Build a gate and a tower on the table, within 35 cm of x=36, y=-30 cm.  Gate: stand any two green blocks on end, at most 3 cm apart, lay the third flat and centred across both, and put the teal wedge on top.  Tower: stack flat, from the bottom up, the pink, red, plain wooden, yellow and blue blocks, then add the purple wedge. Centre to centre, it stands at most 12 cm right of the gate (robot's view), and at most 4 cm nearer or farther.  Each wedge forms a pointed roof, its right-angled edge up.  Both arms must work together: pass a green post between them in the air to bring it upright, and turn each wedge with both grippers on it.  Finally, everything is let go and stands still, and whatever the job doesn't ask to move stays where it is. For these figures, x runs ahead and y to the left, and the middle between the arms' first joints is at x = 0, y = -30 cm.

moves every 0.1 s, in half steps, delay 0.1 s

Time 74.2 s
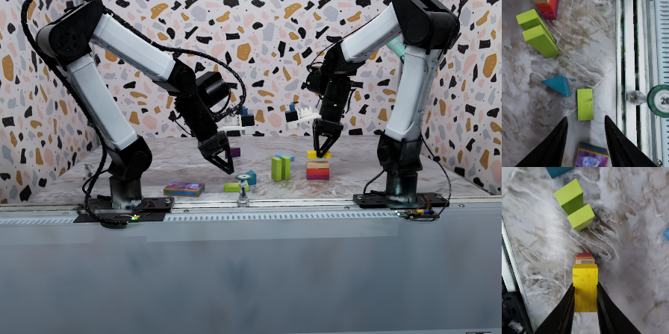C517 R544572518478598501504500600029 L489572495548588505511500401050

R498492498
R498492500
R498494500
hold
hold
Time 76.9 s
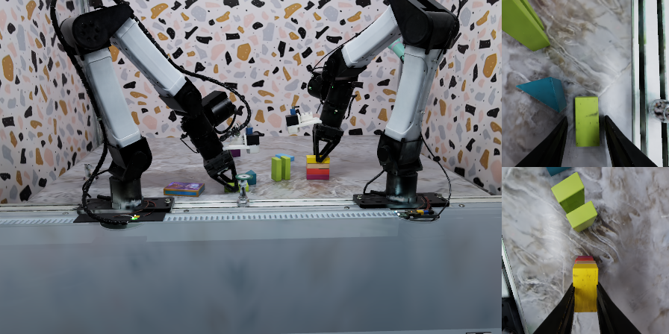C517 R544575518475597501503500600029 L492584496547588505512500401050

L504500502
hold
hold
hold
hold
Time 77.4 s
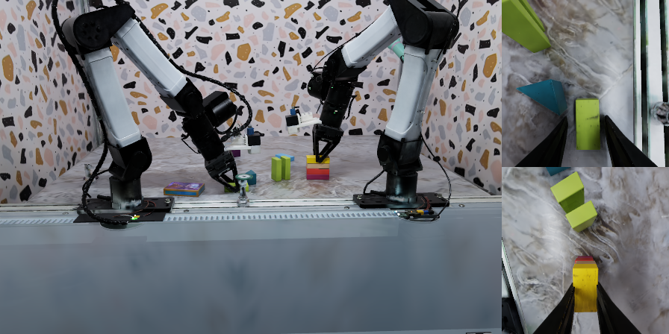C517 R544576518475597501503500600029 L492584496547588506512501401050

R502500500500500500521 L500500500500500500460
R502500500500500500521 L500500500500500500460
R500500500500500500519 L500500500500500500467
L498500500498500500472
L500500498498502500472
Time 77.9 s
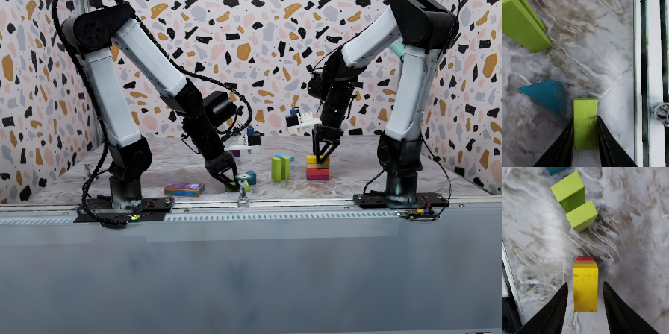C517 R544576518475597501503500600048 L492584496547588506512501401029

L500500498498502500472
R502486500 L500488498
R502474500 L500476498
R501450508500506500500 L504448500498500500490
R496424520502512500500 L510420503500498498490
R486428547504522502500 L525406516502492496490
R481446562502532500500 L532414522500488500490
